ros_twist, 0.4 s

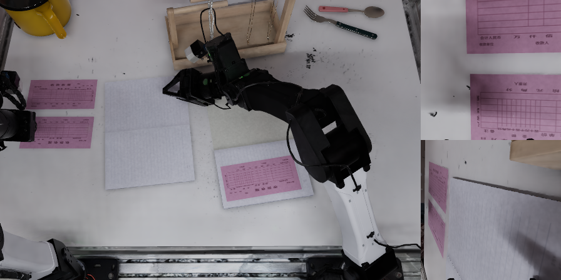R 427 93 34, 11 84 -53, 15 -54 -83, 49. L 330 446 58, 36 11 -93, -1 -99 -13, 49. Camera -4 -1 852, 35 1 -94, 0 -100 -1

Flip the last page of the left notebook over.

right_twist: {linear: {x: 0.000, y: 0.000, z: 0.000}, angular: {x: 0.00, y: 0.00, z: 0.00}}
right_gripper: {position: 0.050}
left_twist: {linear: {x: -0.047, y: -0.114, z: 0.013}, angular: {x: -0.82, y: -0.05, z: 0.05}}
left_gripper: {position: 0.050}
